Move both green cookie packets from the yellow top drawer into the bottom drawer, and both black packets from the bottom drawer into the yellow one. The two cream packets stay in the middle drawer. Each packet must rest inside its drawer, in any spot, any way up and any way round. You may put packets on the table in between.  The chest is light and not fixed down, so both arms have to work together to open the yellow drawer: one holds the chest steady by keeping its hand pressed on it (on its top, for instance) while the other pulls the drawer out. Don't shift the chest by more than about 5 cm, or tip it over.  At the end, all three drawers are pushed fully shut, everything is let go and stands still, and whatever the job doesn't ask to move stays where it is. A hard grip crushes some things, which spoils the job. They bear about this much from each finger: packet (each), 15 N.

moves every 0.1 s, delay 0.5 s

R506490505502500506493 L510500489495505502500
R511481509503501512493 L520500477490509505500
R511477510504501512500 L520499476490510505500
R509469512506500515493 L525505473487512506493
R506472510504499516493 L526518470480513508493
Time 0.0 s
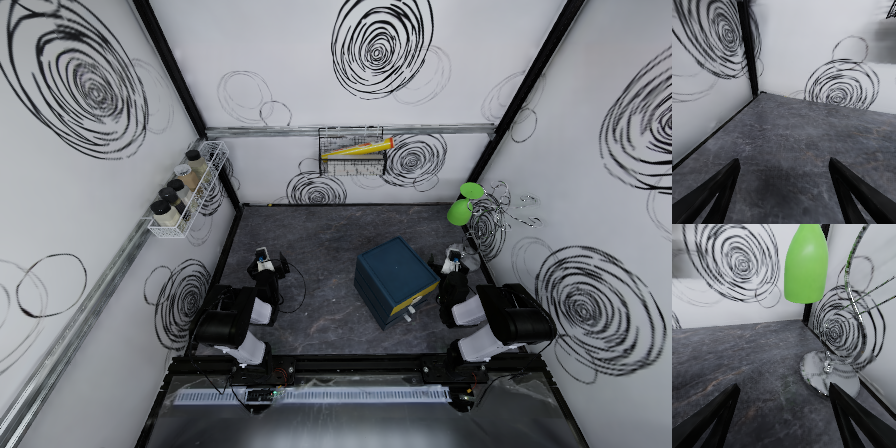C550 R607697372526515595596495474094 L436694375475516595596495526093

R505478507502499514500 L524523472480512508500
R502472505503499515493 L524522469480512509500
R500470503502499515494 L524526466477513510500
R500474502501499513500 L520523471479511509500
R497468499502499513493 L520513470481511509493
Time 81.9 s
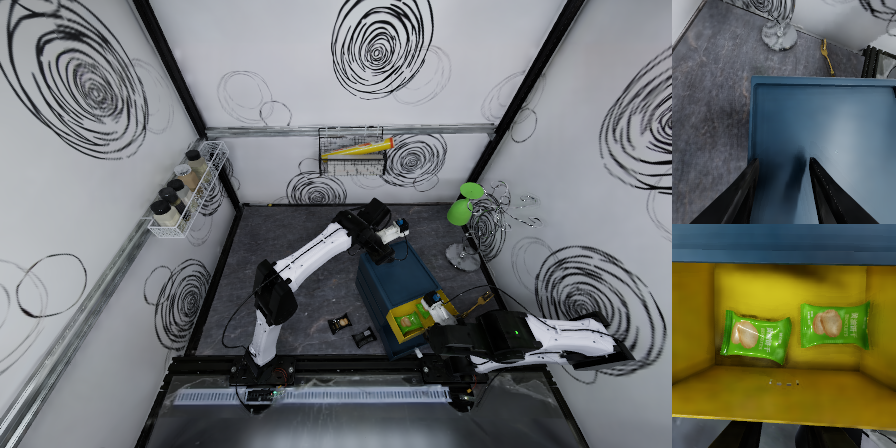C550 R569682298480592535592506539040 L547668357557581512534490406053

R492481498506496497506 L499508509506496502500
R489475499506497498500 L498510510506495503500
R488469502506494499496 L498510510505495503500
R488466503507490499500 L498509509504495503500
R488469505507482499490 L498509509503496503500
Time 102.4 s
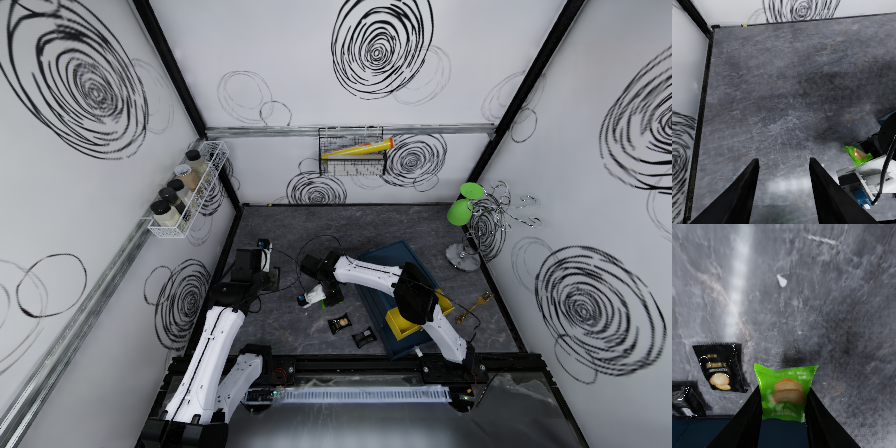C550 R497718339498600499464500593040 L448675347503577564600502493053

R510503497497500496500
R510485484497499496500
R508467472498497496500
R513462463498497497500
R516458457
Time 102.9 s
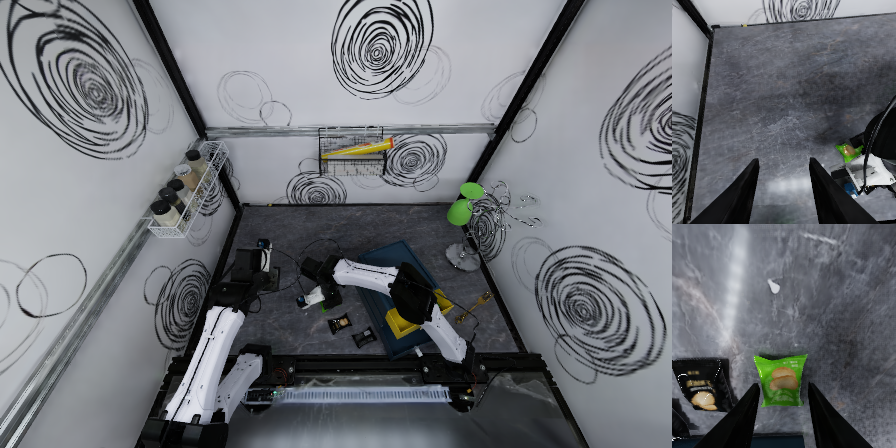C550 R496722340495600500464498593051 L448675347503577564600502493053

R519463457
R527477458
R530489460499502498500
R529496463499503498500
R528496467500503500500
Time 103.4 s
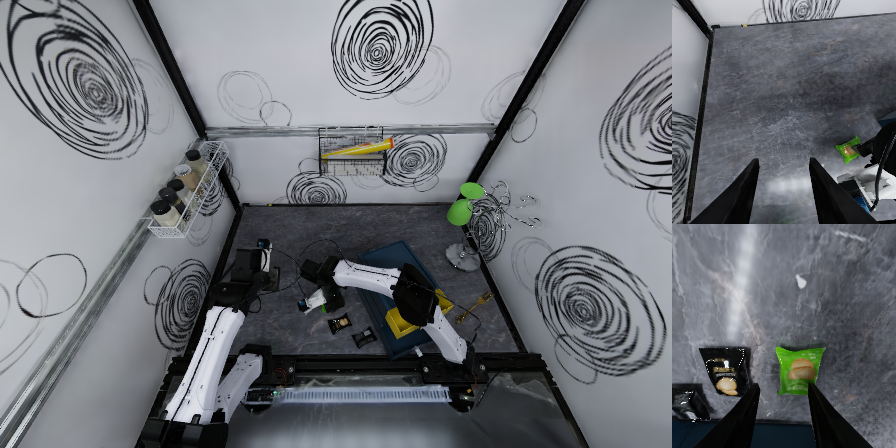C550 R498717334499600498461501592051 L448675347503577564600502493053

R524494473501504502500
R523494477501504502500
R515494485501504502500
R513497489501503502508
R514499491501501501508
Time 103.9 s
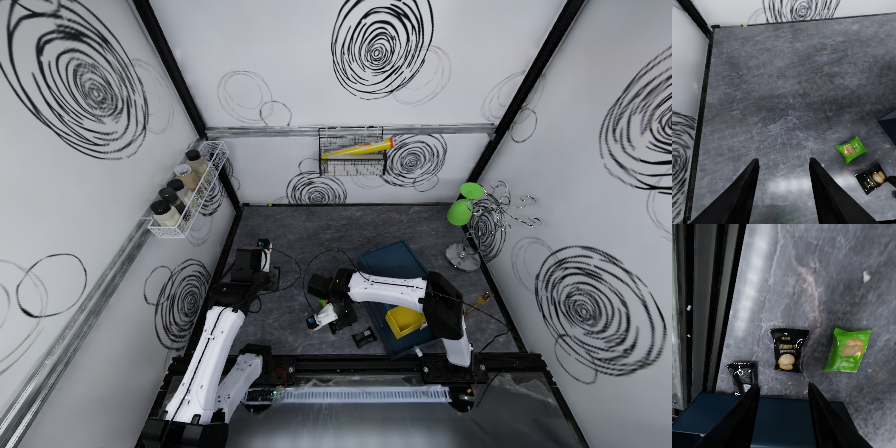C550 R508710318501600497459503591051 L448675347503577564600502493053

R516499491
R514498491
R511497492
R511498493500499501500
R511498493
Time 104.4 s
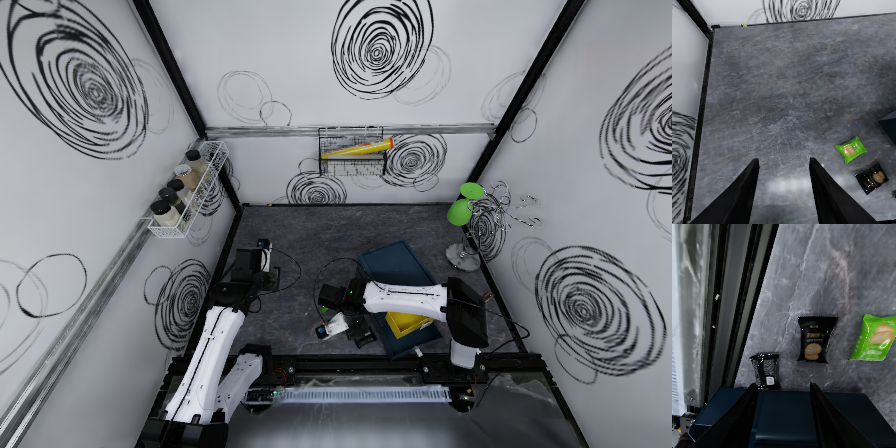C550 R516709311500600498461502592057 L448675347503577564600502493053

R511499493
R510499494
R507498495
R505498496
R503498496
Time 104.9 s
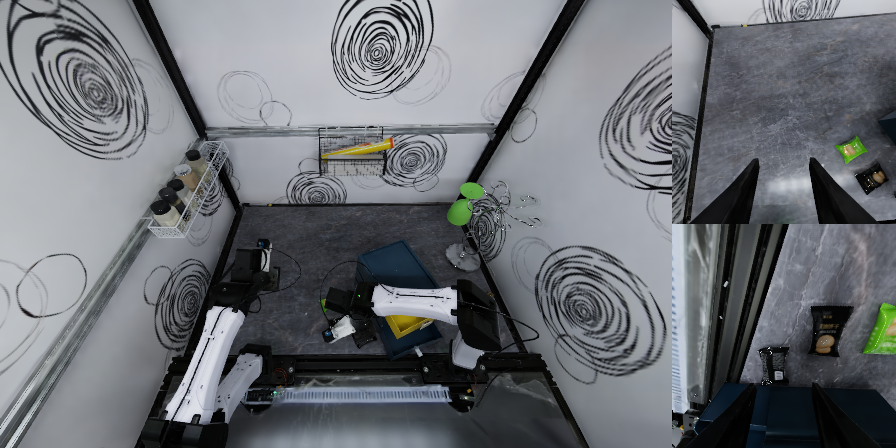C550 R520709309499600498460502592059 L448675347503577564600502493053

R504499496
R504499496
R503499497
R501499498
hold
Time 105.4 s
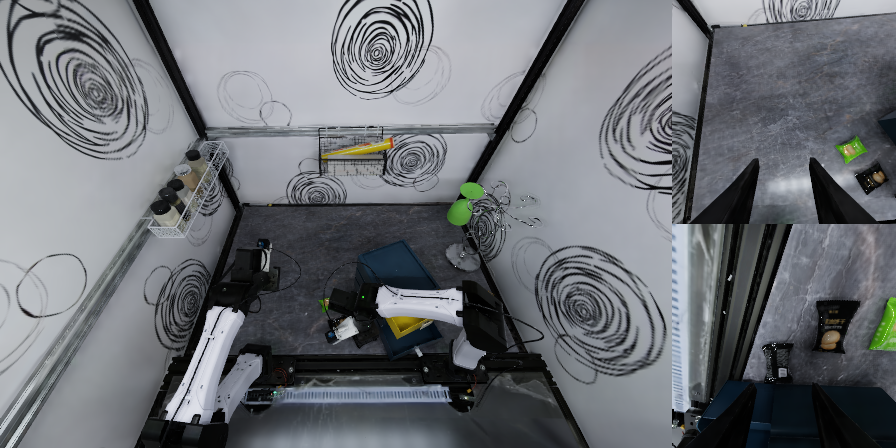C550 R522709309499600498460502592059 L448675347503577564600502493053

hold
hold
R506514499500499499500
R511528498500498499500
R510526499
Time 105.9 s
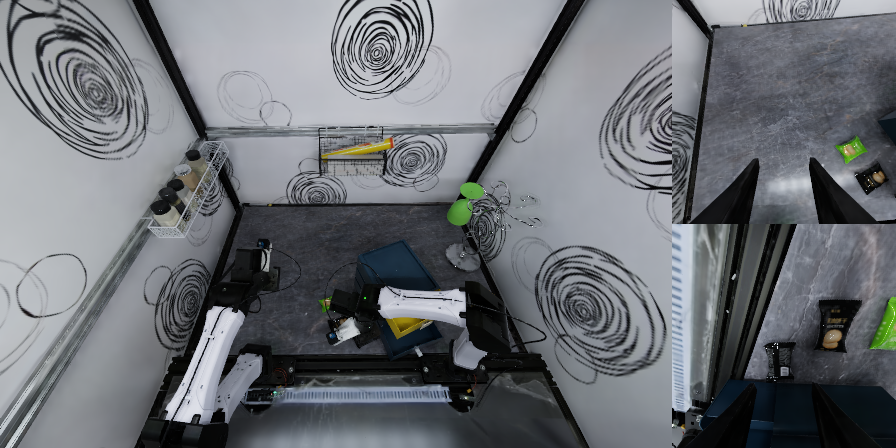C550 R523709308498600498460501592059 L448675347503577564600502493053

R503528501
R494529504502498504500
R494531504501499503500
R495530503
R493522504
R494516503
R496511503501499501495
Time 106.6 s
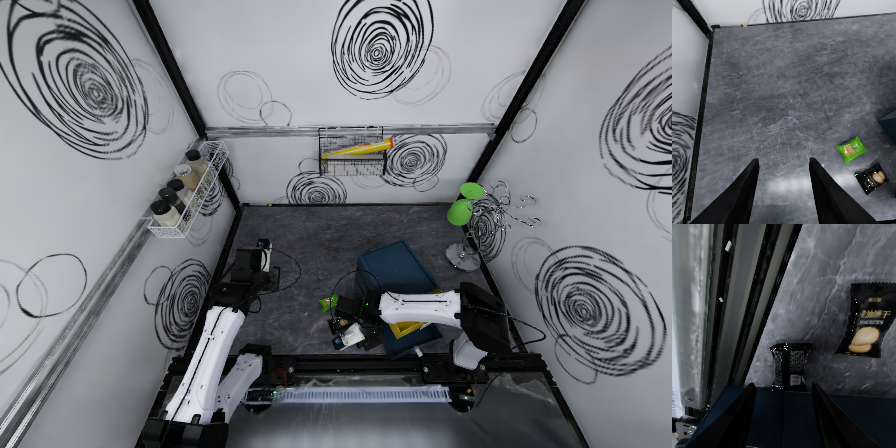C550 R528717306501600497459503591059 L448675347503577564600502493053

R499510502500499500495
R501509501500499498495
R501508501500499498495
R501507501500499498495
R501507501500499498495
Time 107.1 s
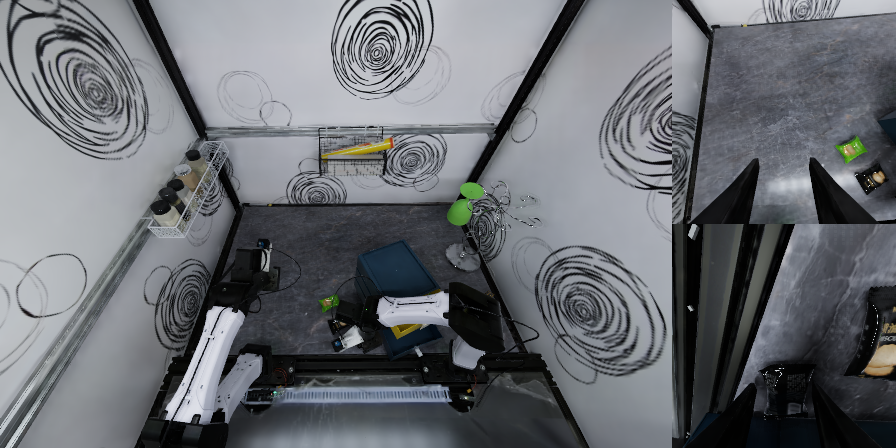C550 R526724307498600498459501591058 L448675347503577564600502493053

R501506501500499498495
R501504501500499498495
R501503501500500499495
R501503500499500499495
R501503500499500499495
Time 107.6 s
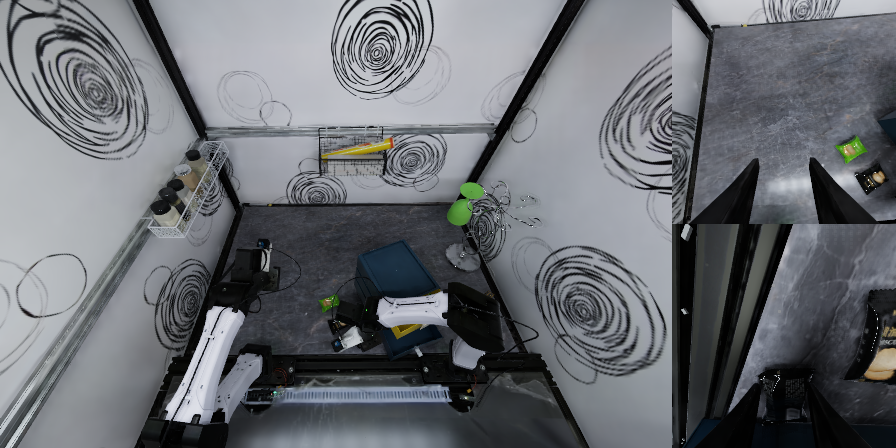C550 R526725307497600498459500591049 L448675347503577564600502493053

R501502500499500499495
R501503500499500499495
R501503500499501499495
R501502500499501499495
R501502499499501499495
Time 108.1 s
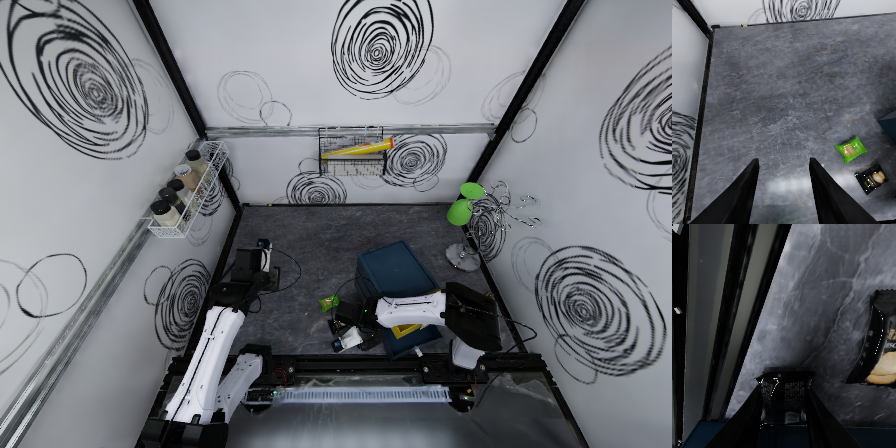C550 R526726307498600499458500591041 L448675347503577564600502493053

R501502499499500499495
R501502499499500499508
R502495499
R502488499
R502469499
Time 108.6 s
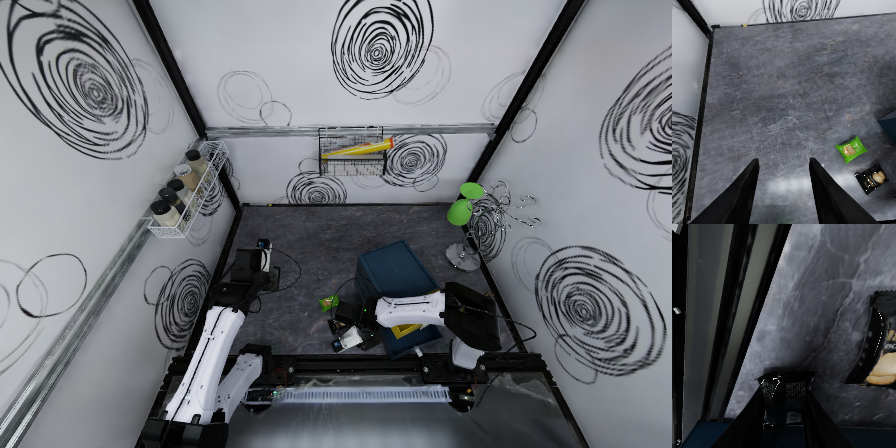C550 R526726307498600499458500591036 L448675347503577564600502493053

R501451499
R498434501
R498425501501501503500
R503442499
R508464497
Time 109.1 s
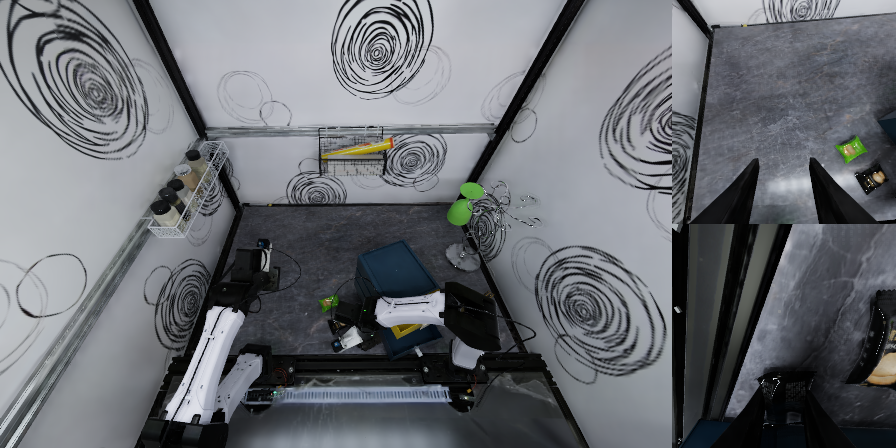C550 R527726307500600498457502591036 L448675347503577564600502493053

R511483497
R508487498
R503487500
R500487500501501503500
R497489501501500504500
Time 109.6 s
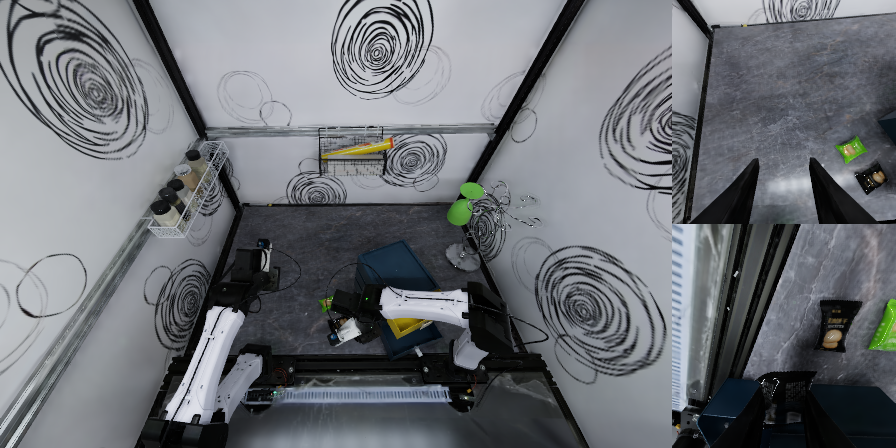C550 R524708308498600498457501590036 L448675347503577564600502493053

R496492501501500503500
R497497501
hold
hold
hold
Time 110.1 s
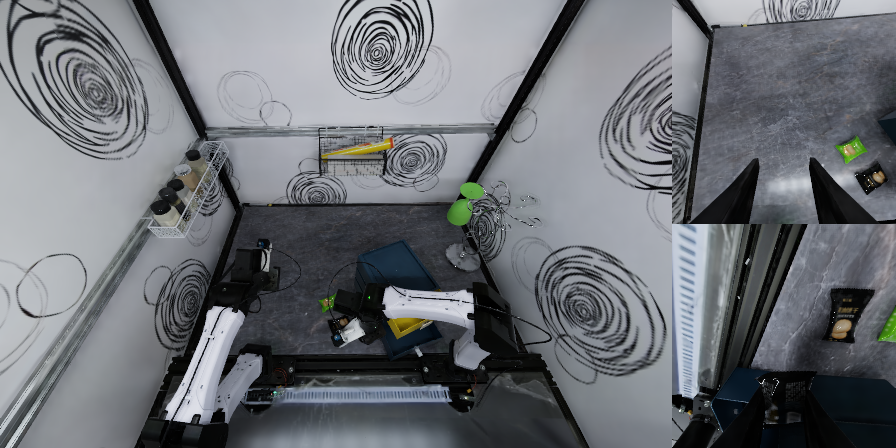C550 R527705307501600497458503590036 L448675347503577564600502493053

R493481496502503502500
R487461492504505503500
R485443490505507506500
R490436488505507506500
R504437489504506505500
R512438491504505504500
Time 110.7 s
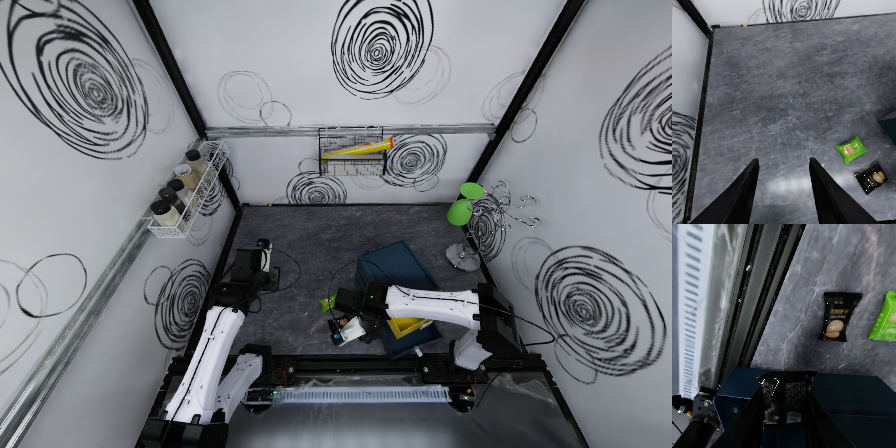C550 R526704307499600498458501591036 L448675347503577564600502493054

R525444492504504505500
R534447494504503506500
R545466497504502504500
R548481501504502503500
R546496504504502501500
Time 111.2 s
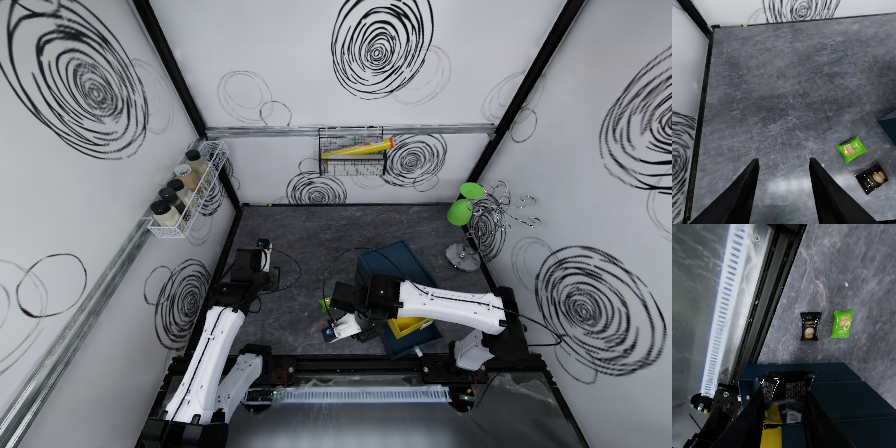C550 R519681303487599503462492592036 L448675347503577564600502493054

R546507506504501499500
R544509508504500499500
R541508508505499500500
R539515506503499496500
R537523505501498492500
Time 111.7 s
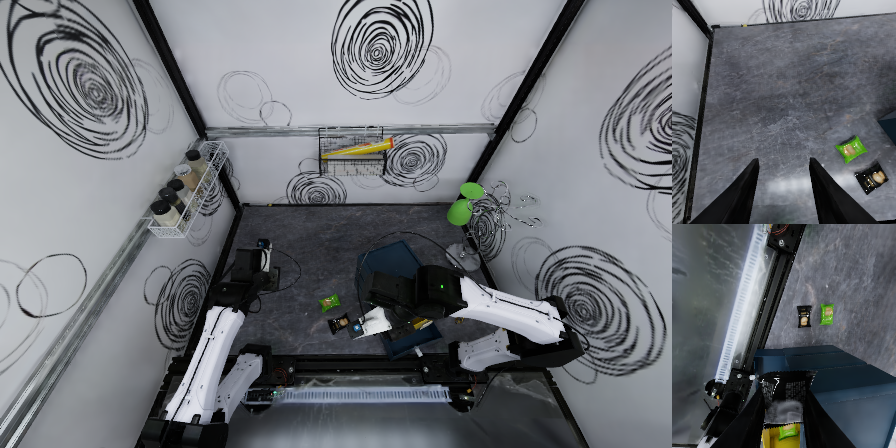C550 R532662300475597506466485593036 L448675347503577564600502493054

R528525504499498490500
R518534502496498485500
R509541499493497482500
R504536499494498484500
R502538499496499489500
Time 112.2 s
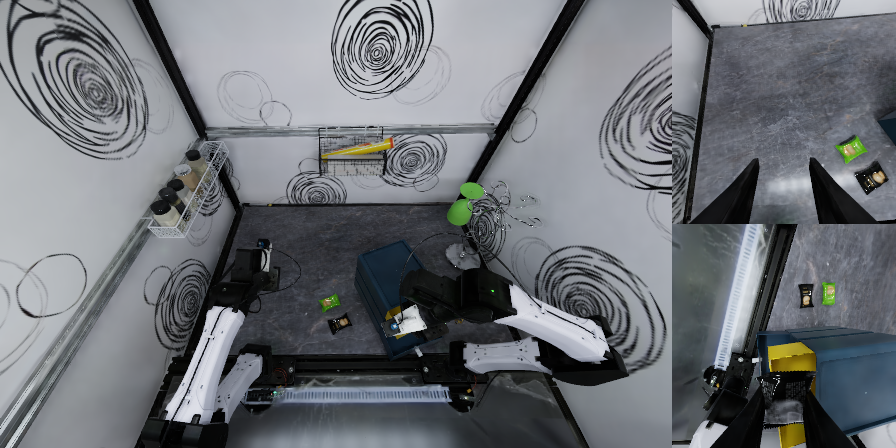C550 R550663301474596510468481593036 L448675347503577564600502493054

R503546499497499491500
R503553499497499491500
R501556501497500490500
R499550507499500488514
R497535510502500491511
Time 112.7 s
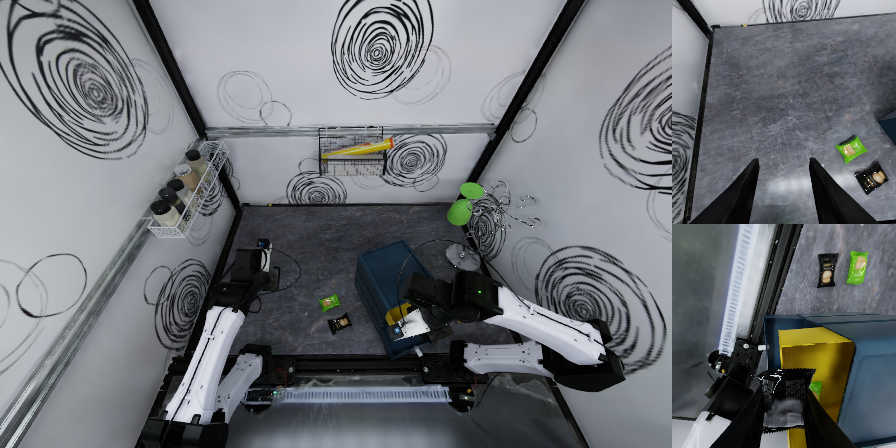C550 R557671301486599506466489593036 L448675347503577564600502493054

R492509509504500500511
R495503506504500502500
R499497504
R500490503
R506479505
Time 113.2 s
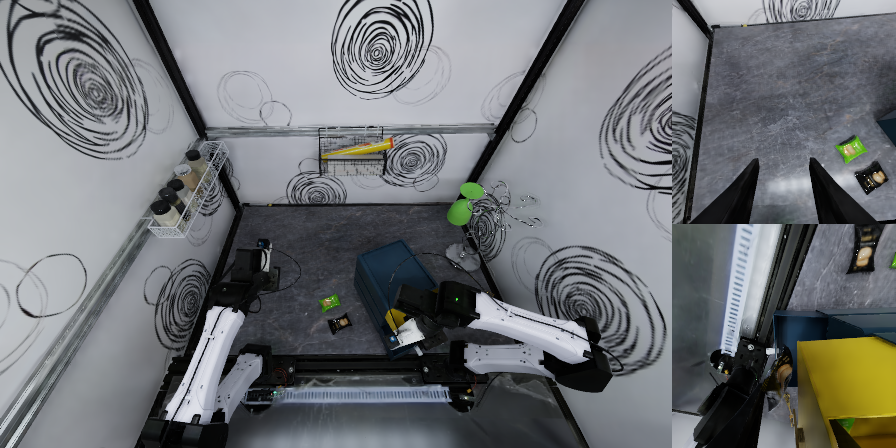C550 R559685299496600500464499593044 L448675347503577564600502493054

R512469508502500500500
R524477511504500500500
R533488511505500499500
R536497509506498498500
R527502505504497496500
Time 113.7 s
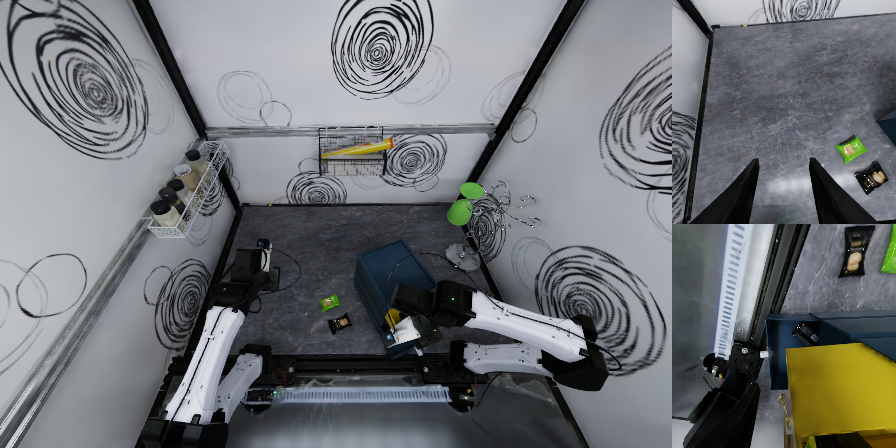C550 R557684301494600503464495593051 L448675347503577564600502493054

R522506504502496495505
R519506505502497496505
R518507506502498496500
R516506505502497497500
R513505504502497498500
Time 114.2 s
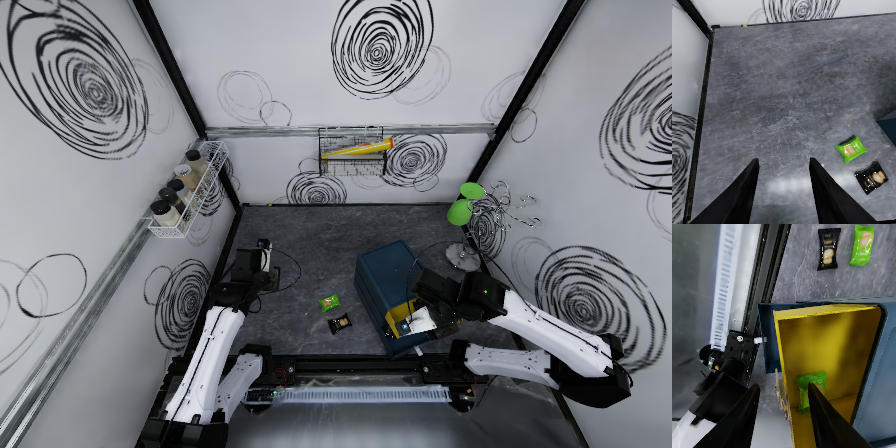C550 R565675305487599510468487594051 L448675347503577564600502493054

R512505504502497497500
R512505503501498497500
R512506503501498497500
R511506503500498497500
R507506501500498497500
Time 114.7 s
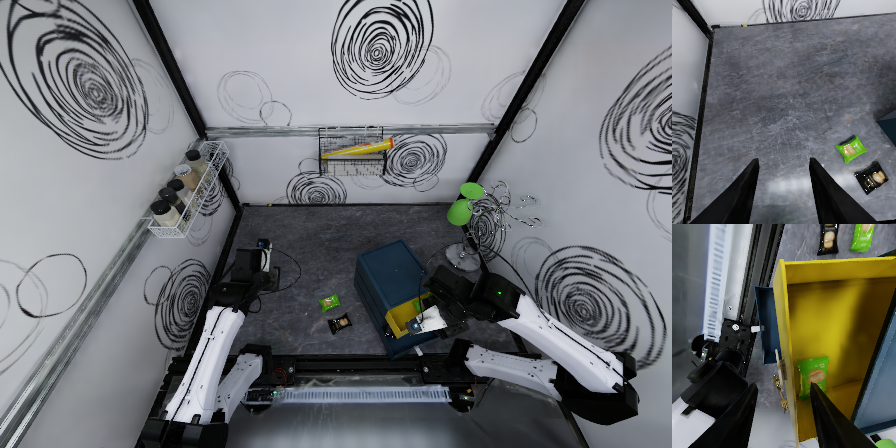C550 R571675307488598513467483593056 L448675347503577564600502493054

R504506500499498497500
R502506499499498497500
R503506499499499498500
R503506499499499498500
R502504500
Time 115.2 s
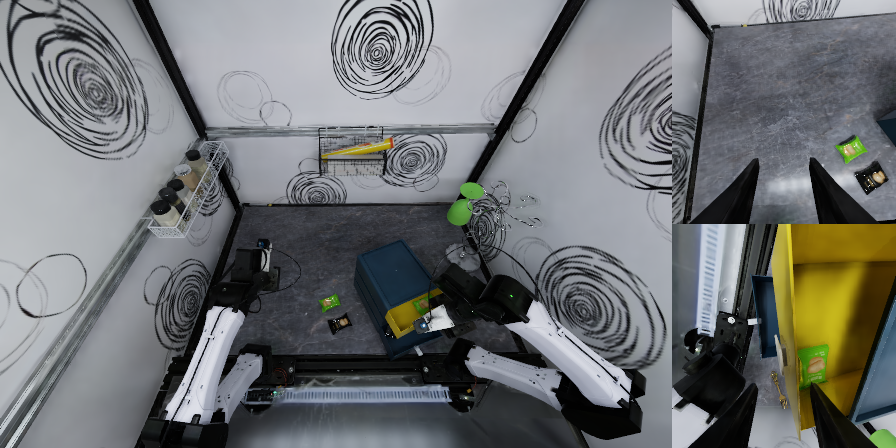C550 R575675308488598517467480592056 L448675347503577564600502493054

R501502501
hold
hold
hold
hold
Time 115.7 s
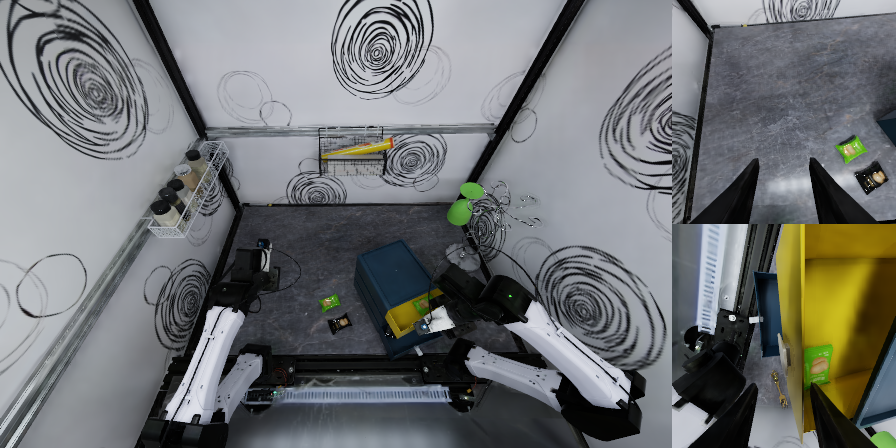C550 R575676308489598516466481592056 L448675347503577564600502493054

hold
R495489500501502504500
R492478499502504509500
R487471498500509514500
R483469496496513519500
R483476493492518519500
R484483490489521518500
R483488489488523516500
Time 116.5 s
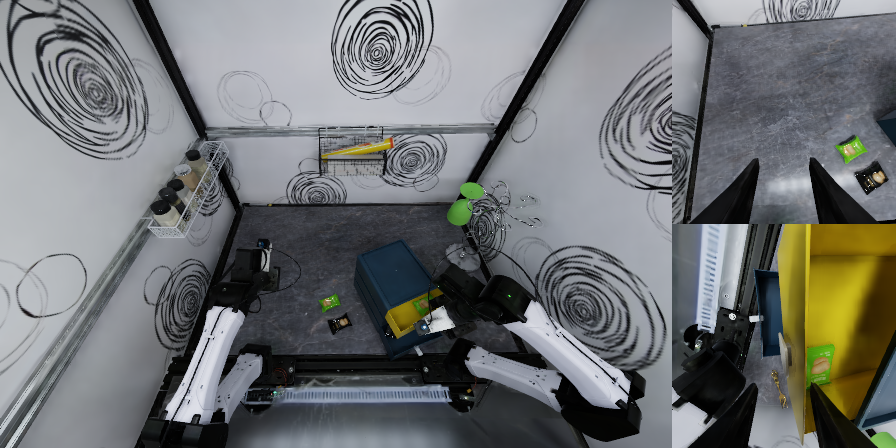C550 R575676308489598516465481592056 L448675347503577564600502493054

R484489490487525515500
R484490490488527514500
R484489491489528514500
R485490492491528514500
R486490493493529514500
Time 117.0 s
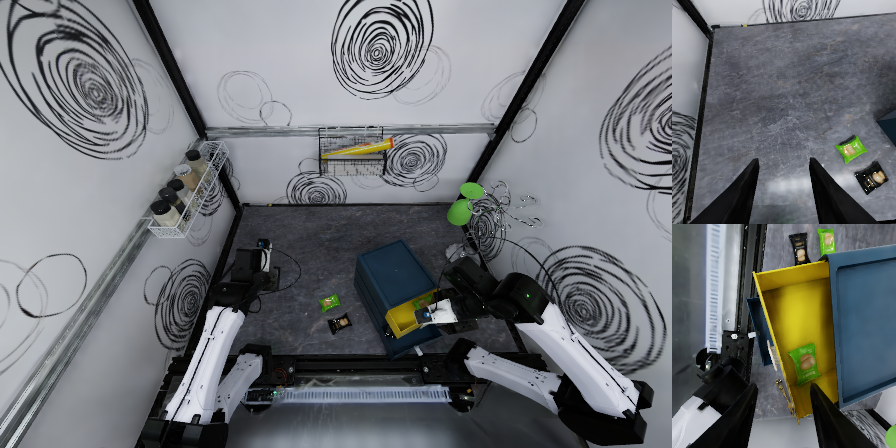C550 R571668307475596516485480597056 L448675347503577564600502493054

R487492494495530513500
R489495494496531512500
R493498497498534510500
R495499500499536509500
R497499503501537509505
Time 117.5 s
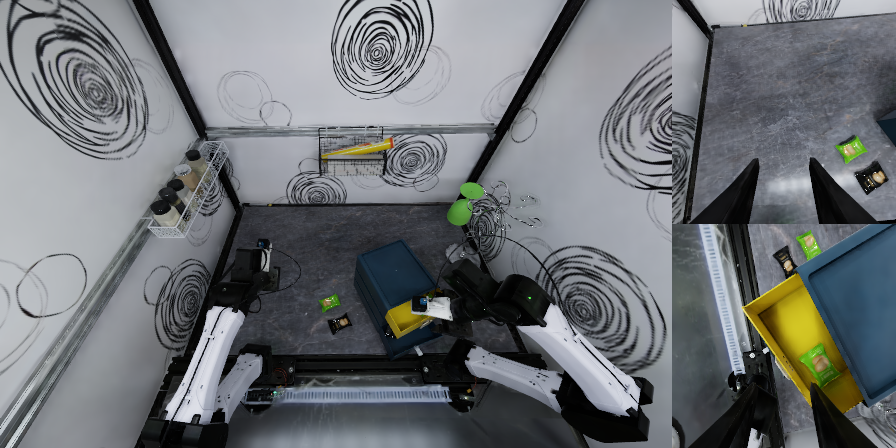C550 R568668304469594513517492598056 L448675347503577564600502493054

R498499505503538509505
R499501506504539509500
R501502508505540509500
R504508511505542508500
R507512512505542507500
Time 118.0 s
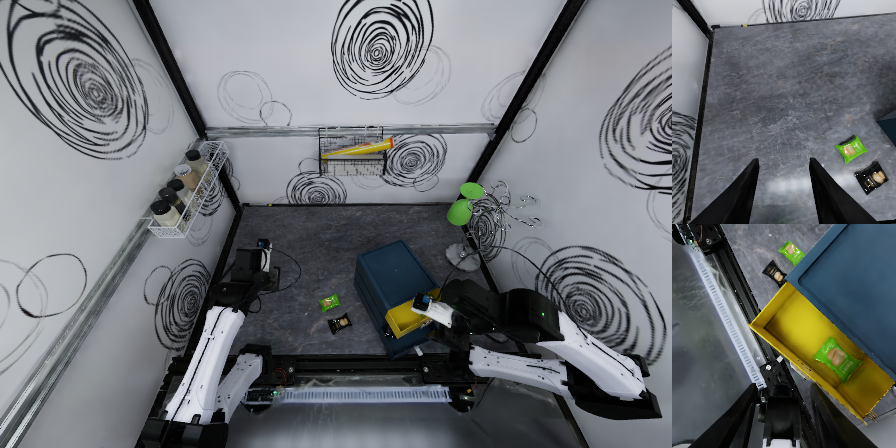C550 R566668298465592519545499589057 L448675347503577564600502493054

R508520514506539506500
R508525514506536506500
R504521518507528507500
R499514520507520508500
R490503526509512510500
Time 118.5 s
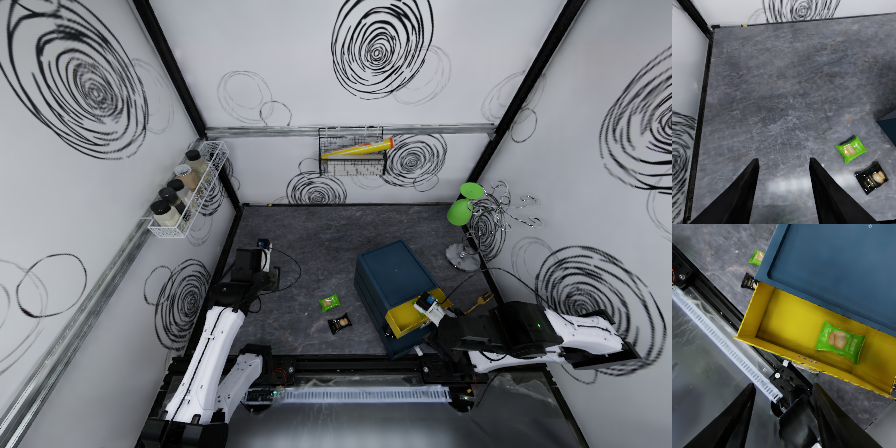C550 R565671297470589533573499568060 L448675347503577564600502493054

R486497531510507510500
R482493536512502509500
R478492539513498508500
R478491536513496506500
R478490532512495506500
